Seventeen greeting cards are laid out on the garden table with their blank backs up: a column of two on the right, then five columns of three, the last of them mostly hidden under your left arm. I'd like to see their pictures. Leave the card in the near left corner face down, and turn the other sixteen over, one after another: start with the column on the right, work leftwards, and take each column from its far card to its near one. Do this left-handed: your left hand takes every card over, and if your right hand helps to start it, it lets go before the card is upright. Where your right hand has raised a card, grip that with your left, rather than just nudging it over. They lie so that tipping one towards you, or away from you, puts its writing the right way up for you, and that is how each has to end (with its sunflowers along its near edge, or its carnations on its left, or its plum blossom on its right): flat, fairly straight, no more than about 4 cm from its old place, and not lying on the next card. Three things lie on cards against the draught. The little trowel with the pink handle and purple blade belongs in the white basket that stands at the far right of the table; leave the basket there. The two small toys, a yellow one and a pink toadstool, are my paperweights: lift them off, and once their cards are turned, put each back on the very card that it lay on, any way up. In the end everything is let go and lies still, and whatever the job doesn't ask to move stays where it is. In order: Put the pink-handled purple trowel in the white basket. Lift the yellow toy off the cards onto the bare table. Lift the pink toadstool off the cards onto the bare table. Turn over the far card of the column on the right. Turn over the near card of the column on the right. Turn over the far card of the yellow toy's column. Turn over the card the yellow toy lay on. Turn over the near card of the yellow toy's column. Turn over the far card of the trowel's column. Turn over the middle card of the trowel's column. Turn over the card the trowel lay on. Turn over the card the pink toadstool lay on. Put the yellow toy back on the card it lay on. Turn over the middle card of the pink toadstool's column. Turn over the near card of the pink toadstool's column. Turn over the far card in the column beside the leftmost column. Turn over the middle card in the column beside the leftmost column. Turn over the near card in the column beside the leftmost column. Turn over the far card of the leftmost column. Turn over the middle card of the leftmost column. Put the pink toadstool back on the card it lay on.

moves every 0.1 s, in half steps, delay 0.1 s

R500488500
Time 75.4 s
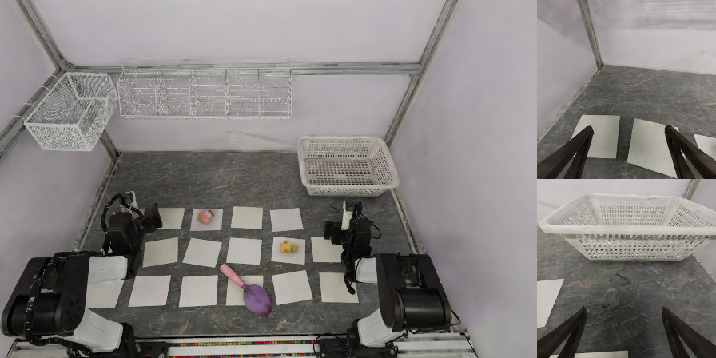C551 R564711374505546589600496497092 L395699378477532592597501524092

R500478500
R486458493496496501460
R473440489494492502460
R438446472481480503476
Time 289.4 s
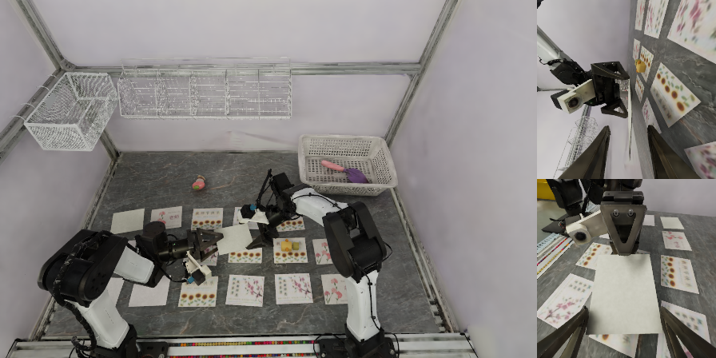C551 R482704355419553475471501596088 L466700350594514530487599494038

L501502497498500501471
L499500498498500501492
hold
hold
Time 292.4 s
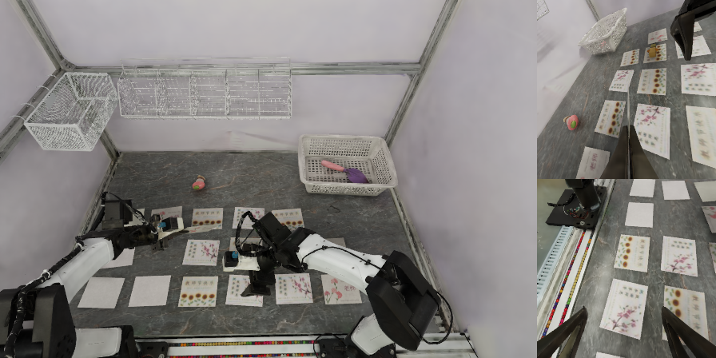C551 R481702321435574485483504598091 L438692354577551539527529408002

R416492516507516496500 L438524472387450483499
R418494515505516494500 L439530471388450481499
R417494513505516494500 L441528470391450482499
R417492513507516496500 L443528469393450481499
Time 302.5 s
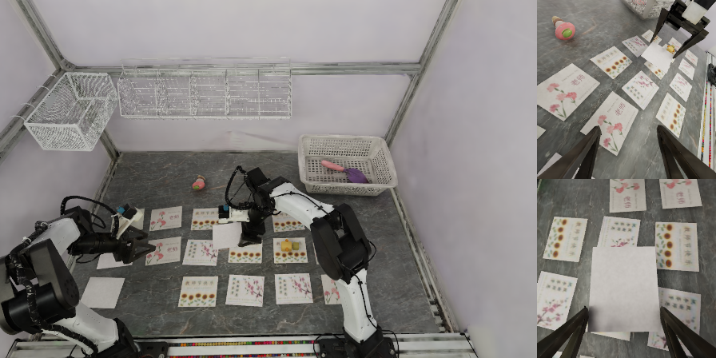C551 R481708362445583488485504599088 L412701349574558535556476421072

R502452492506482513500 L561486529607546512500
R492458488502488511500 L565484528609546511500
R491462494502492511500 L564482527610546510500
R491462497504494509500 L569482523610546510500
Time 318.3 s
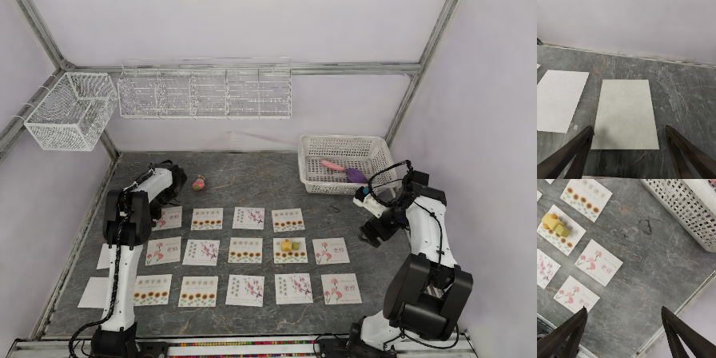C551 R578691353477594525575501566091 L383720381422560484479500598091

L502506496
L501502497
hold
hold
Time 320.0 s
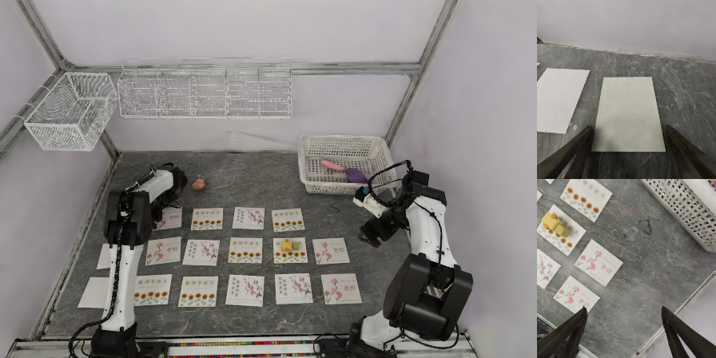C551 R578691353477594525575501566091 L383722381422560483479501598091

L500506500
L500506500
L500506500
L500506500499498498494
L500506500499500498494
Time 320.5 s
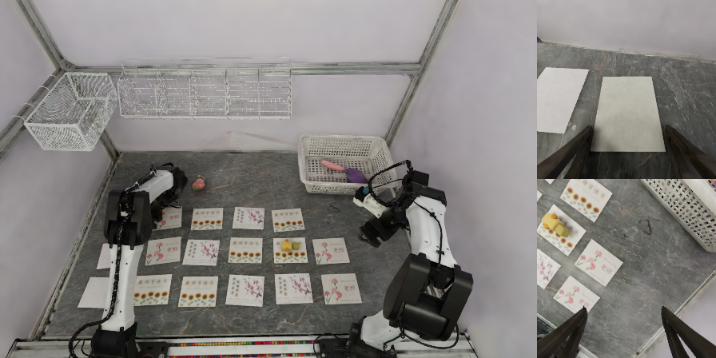C551 R578691353477594525575501566091 L383722381422560483479501598090

L500506500
L500506500
L500506500
L500506500
L500492500
L500480500
L500468500
L500456500
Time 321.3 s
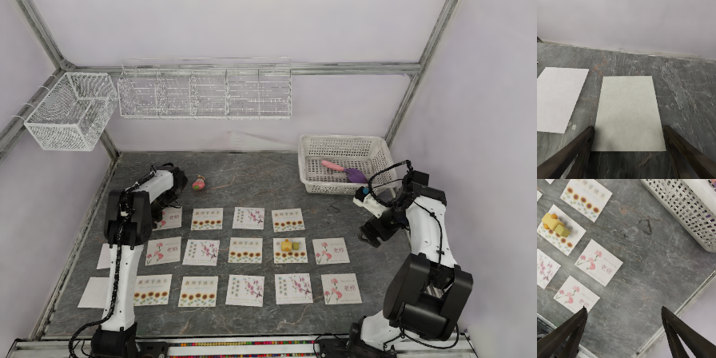C551 R578691353477594525575501566091 L383722381422560483479501598088

L500456500
L499460498
L499466498
L497466499
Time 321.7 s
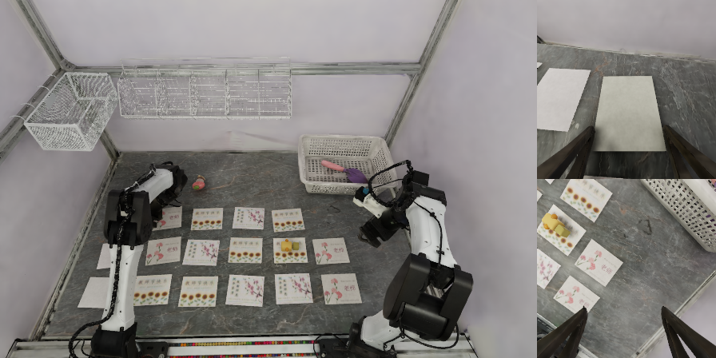C551 R578691353477594525575501566091 L383721381423561482479502598088

L497466499
L497466499
L498468501
L498470504
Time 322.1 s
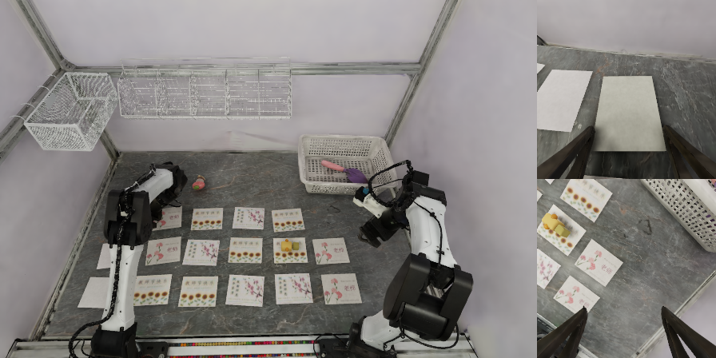C551 R578691353477594525575501566091 L383721380423560481479503598088

L499474506
L499482506
L498494501
hold
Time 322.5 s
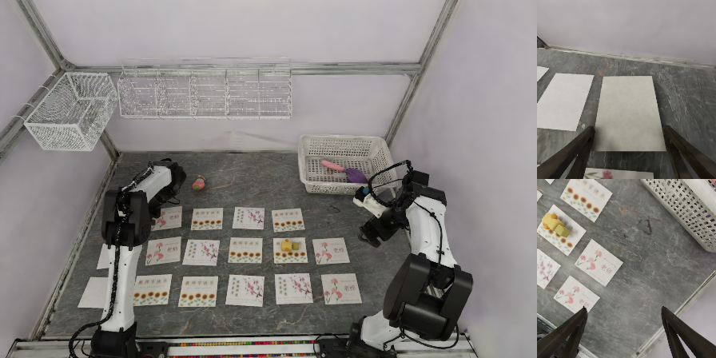C551 R578691353477594525575501566091 L383717381423561483479501598088

L497504499
L497504499
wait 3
L500504500
L500504500
L500504500
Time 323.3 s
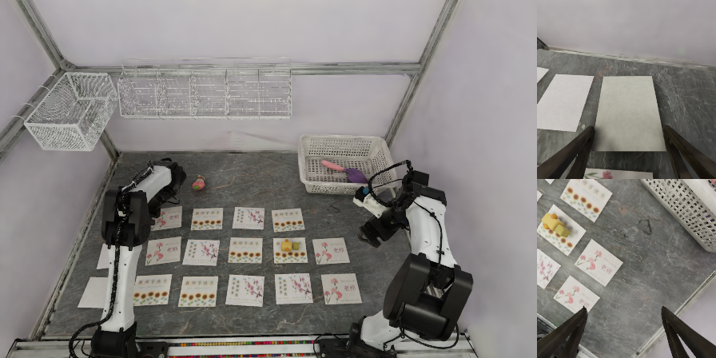C551 R578691353477594525575501566091 L383716381422561483479501598088

L500504500
L497494499484510498500
L494482499471522496500
L489462498441546492500
L485444496417566488500
L481426496396582486500
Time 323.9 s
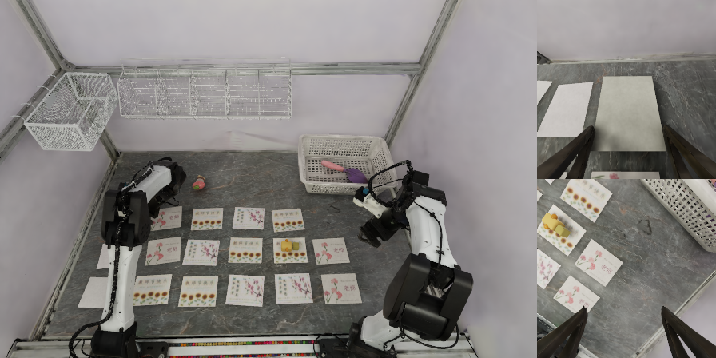C551 R578691353477594525575501566091 L383715381422560483493518598088

L475416495382592486500
L470420491370596487500
L469426490366598487500
L470436491361598488500
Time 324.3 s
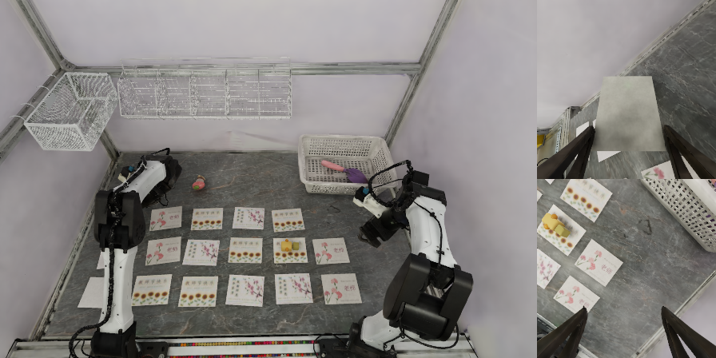C551 R578691353477594525575501566091 L380705381419557486534564569088

L471440493361598488500
L471458493360598489500
L471472493358596490500
L472484497361596491500
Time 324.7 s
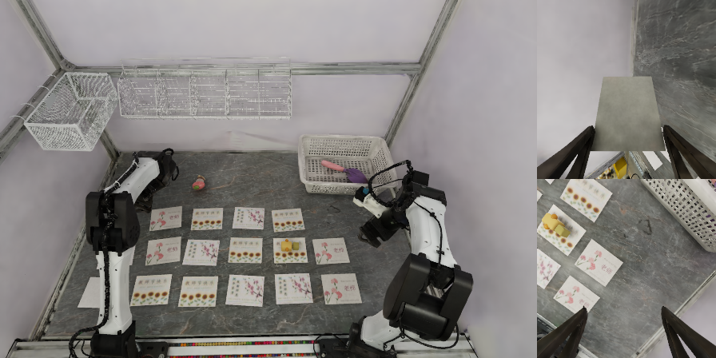C551 R578691353477594525575501566091 L376697379416553488554582482088

L472488505363594491500
L471494507365592490500
L472498512366590492500
L475508512385578494500
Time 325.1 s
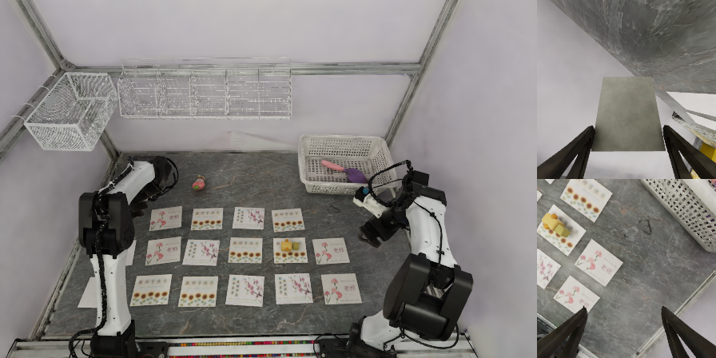C551 R578691353477594525575501566091 L373697378414550490537548420088

L479516512400568495500
L486516515437544497500
L491512516469526497500
L494510516492512498500
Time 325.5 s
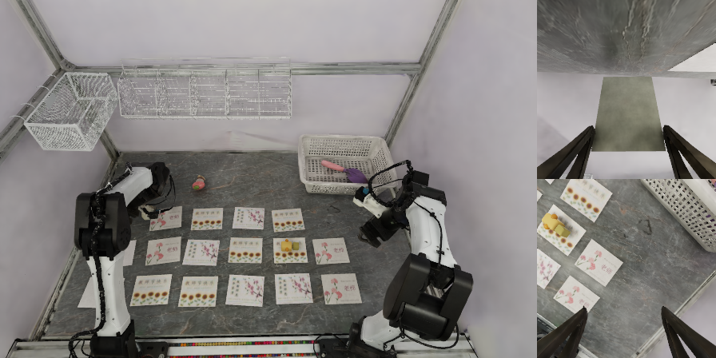C551 R578691353477594525575501566091 L370701378412548493507499400088

L493514512
L494512509
L494510509506500498500
L496506508506498498500
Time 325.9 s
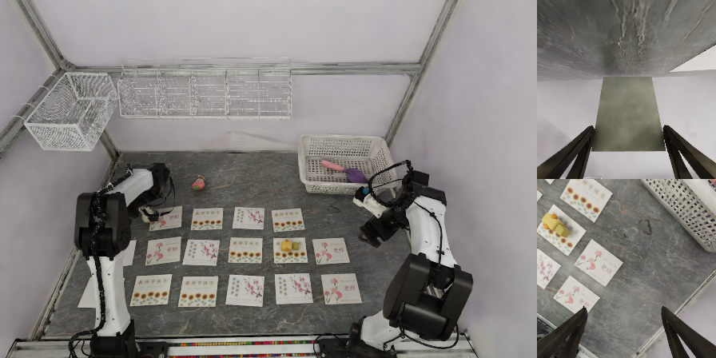C551 R578691353477594525575501566091 L370703379412548494504496400088

L495504506506498498500
L495502506506498498504
L495502506506498498500
L495502506506498498500
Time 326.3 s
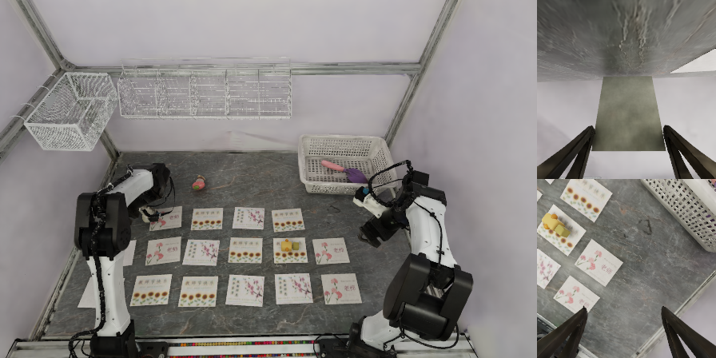C551 R578691353477594525575501566091 L370704379412548495504497400090

L495502506506498498500
L495502503
L497502502
hold
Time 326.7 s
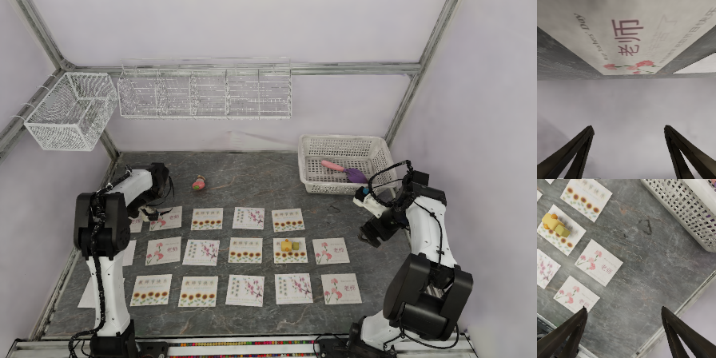C551 R578691353477594525575501566091 L370704379412548495505499400091

hold
L507488500
L513474501
L525472498506496498500
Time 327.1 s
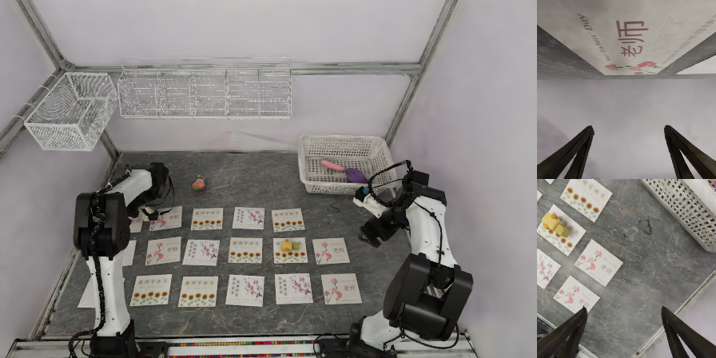C551 R578691353477594525575501566091 L369704379412548495505499400091

L538472499513492498500
L540486487540476499500
L543498478562464499500
L534508465591446499500
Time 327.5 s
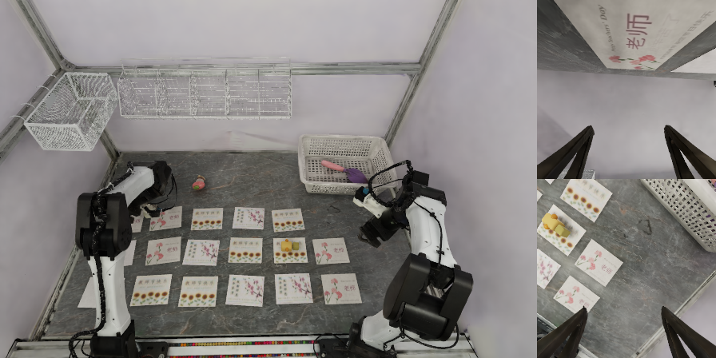C551 R578691353477594525575501566091 L372701379412548495511509401091

L527510455610434498500
L525508452624426501500
L527506458634422501500
L527510462639418502500
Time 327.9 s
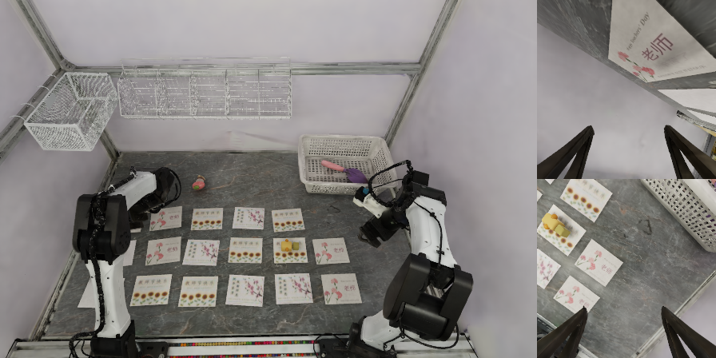C551 R578691353477594525575501566091 L375702370414550492540558429091

L527512465642416503500
L527514465642414503500
L526514463640412504500
L526514463640412504500
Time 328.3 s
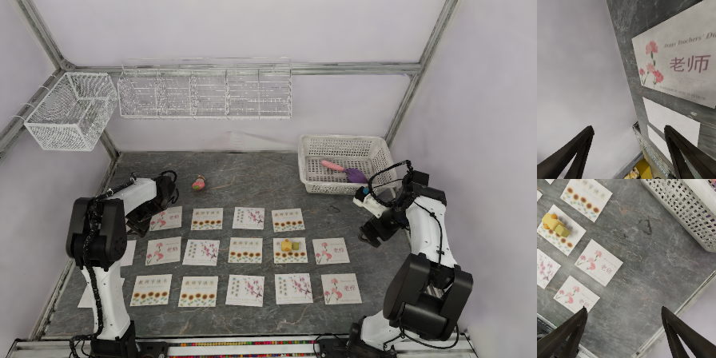C551 R578691353477594525575501566091 L377704364415552491553584486091

L527512465639410505500
L526512463640408507500
L526514463638408508500
L525516462635408507500
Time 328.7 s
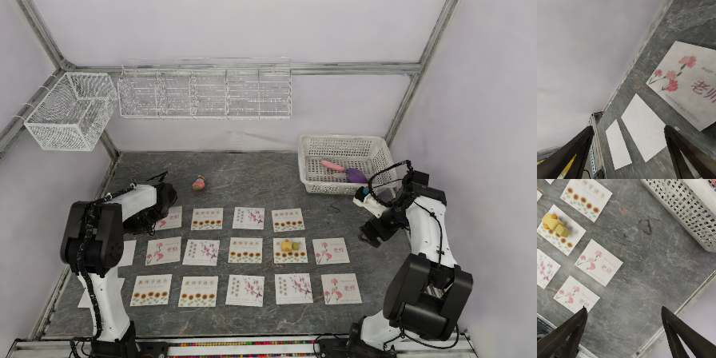C551 R578691353477594525575501566091 L379706357417555489539571559091

L523518463631408508500
L521526471613420506500
L520536477595432505500
L516538484565454504500
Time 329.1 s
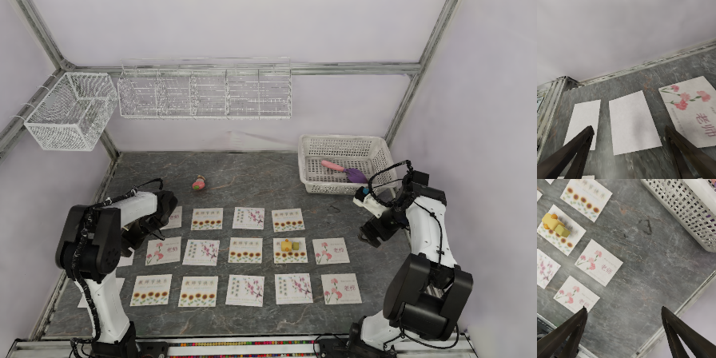C551 R578691353477594525575501566091 L381709350419557488504525597091

L514536493543472502500
L512534499524484500500
L512536499512492499500
L511534498
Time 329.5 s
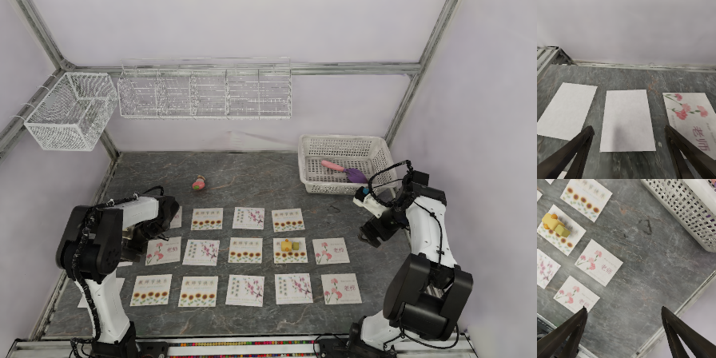C551 R578691353477594525575501566091 L382713349420559490488500599091

L509534496
L508528494
L510524493493500500500
L509520492493500500500
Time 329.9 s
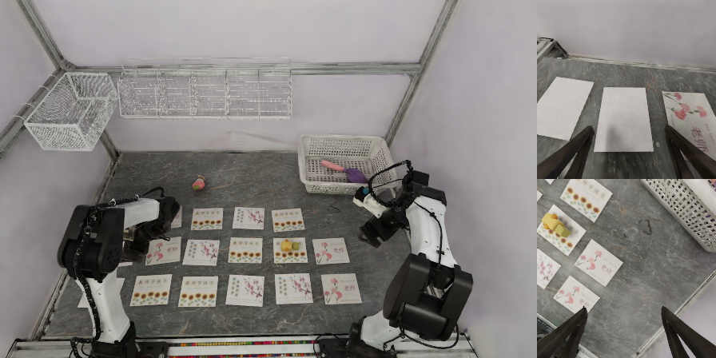C551 R578691353477594525575501566091 L382715350420559491487498599091

L509518492492500498500
L509518492492502498500
L509518492490502500500
L509516492493502500500
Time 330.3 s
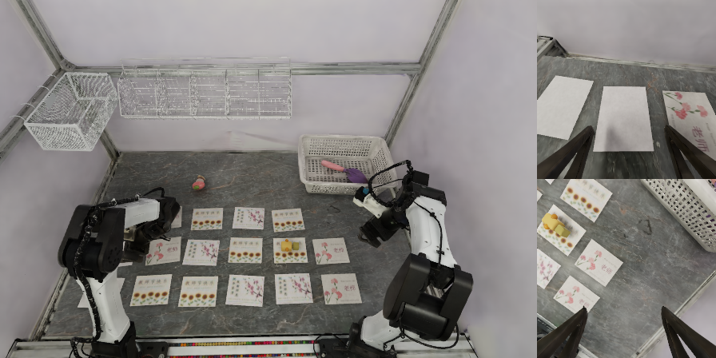C551 R578691353477594525575501566091 L383716350420559490487498599091

L504510492493500500500
L501502494
hold
L499496498
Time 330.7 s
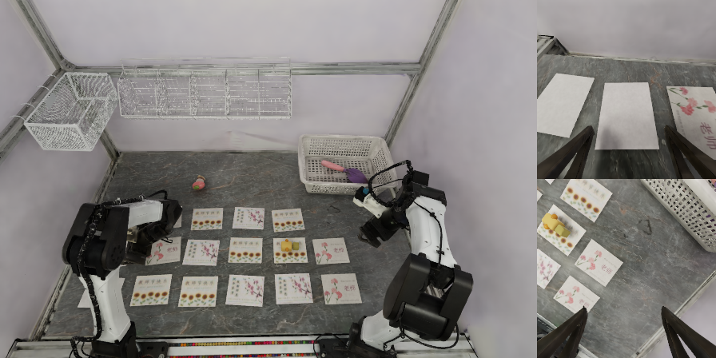C551 R578691353477594525575501566091 L383718349420559489487501599091

hold
hold
hold
L499498503
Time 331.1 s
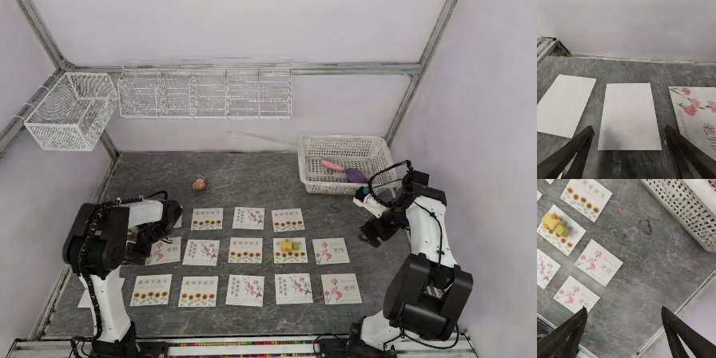C551 R578691353477594525575501566091 L383718348420559488487502599091

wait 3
L501506502
L502514503503498501500
L502520503
L502520503
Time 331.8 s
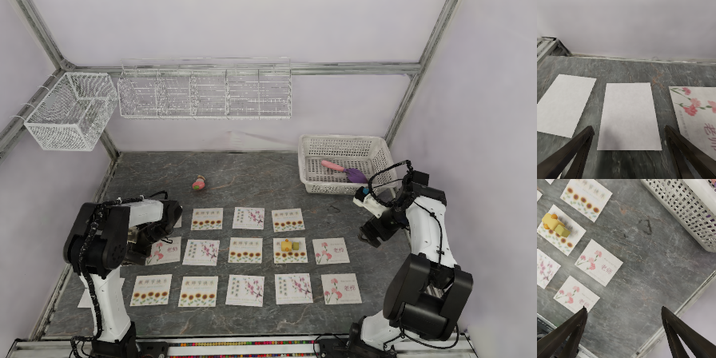C551 R578691353477594525575501566091 L383719348420558487486503599091

L503516505
L503512505
L503508505
L502508503
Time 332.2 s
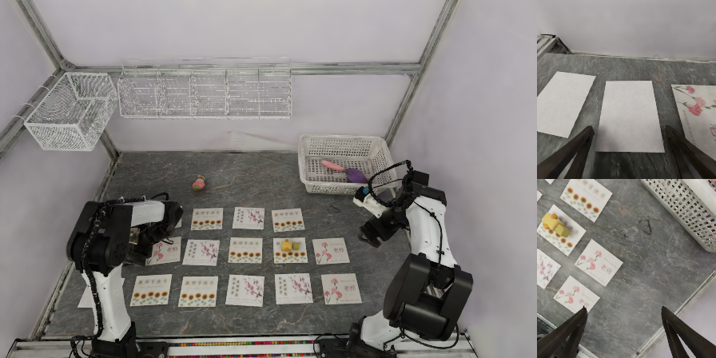C551 R578691353477594525575501566091 L383720348420558487486502599091

L502506503
L502506503
L501506502
L502506499
